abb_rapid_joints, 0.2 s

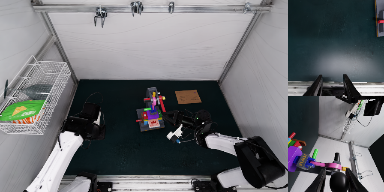R joints 20 84 29 55 -50 -106, 296 -59 217, 34 94 0, -25 9 96, 36. L joints -12 60 60 -70 -4 -12, 215 272 180, 34 0 -94, 1 -100 0, 40. Camera -121 56 877, 64 -1 -77, -1 -100 1
T_ROB_R: MoveAbsJ [20.0,83.6,28.5,55.2,-49.9,-105.7], vmax, fine, tool0;
T_ROB_R: g_MoveTo 35.8;
T_ROB_L: MoveAbsJ [-12.3,59.9,60.0,-70.1,-4.1,-11.9], vmax, fine, tool0;
T_ROB_L: g_MoveTo 40.0;

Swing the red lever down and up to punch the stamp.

T_ROB_R: MoveAbsJ [20.3,81.1,29.7,51.3,-49.7,-98.2], vmax, fine, tool0;
T_ROB_R: g_MoveTo 35.1;
